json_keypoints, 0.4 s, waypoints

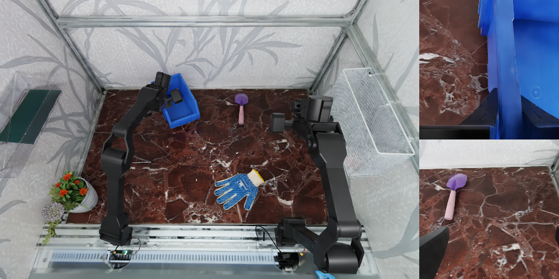R 350 -312 292, 77 -2 -64, -3 -100 0, 86. L 553 196 110, 53 12 -84, 40 -91 12, 4. Camera -82 -36 908, 49 1 -87, 1 -100 -1
{"right": {"points": [257.5, -309.3, 368.4, 351.6, -259.2, 292.1, 348.4, -364.8, 292.0]}, "left": {"points": [489.1, 180.9, 210.7, 557.5, 184.8, 111.4, 547.8, 206.6, 108.5]}}

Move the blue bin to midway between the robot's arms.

{"right": {"points": [257.3, -309.3, 368.2, 351.6, -259.2, 292.1, 348.4, -364.8, 291.9]}, "left": {"points": [408.1, 128.4, 215.9, 469.9, 100.1, 116.4, 471.5, 119.8, 113.8]}}
